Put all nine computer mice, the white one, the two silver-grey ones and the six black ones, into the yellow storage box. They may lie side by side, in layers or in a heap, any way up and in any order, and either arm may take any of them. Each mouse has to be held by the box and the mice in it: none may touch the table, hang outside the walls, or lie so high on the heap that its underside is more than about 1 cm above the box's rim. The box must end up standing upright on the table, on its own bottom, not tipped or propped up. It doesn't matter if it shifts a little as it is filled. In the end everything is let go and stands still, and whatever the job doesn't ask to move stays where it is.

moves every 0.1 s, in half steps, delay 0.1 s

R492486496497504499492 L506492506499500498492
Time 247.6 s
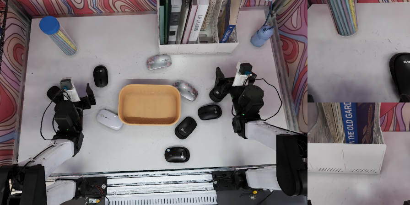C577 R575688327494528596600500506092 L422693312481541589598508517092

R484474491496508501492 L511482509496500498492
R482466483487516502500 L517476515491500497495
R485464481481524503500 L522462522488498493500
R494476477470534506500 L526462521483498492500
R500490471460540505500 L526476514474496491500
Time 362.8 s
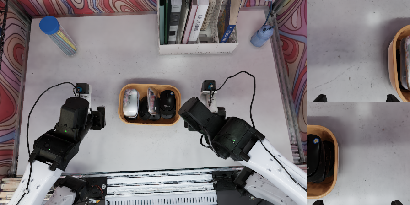C577 R537666280502588547600500496068 L447676286503581559600500495065

R505496497
hold
hold
hold
hold
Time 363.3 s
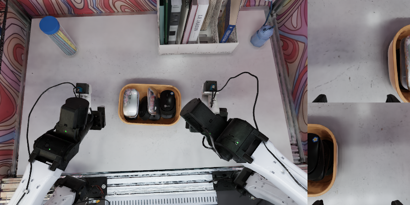C577 R538666279502588547600500497068 L447676286503581559600500495065

hold
hold
hold
hold
hold
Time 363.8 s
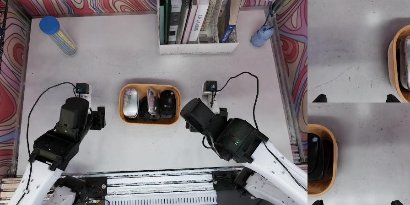C577 R538666279502588547600500497068 L447676286503581559600500495065

hold
hold
hold
hold
hold
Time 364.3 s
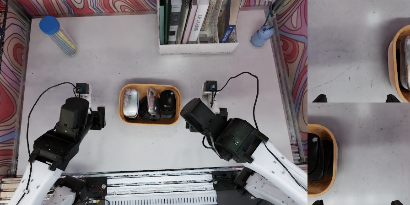C577 R538666279502588547600500497068 L447676286503581559600500495065

done
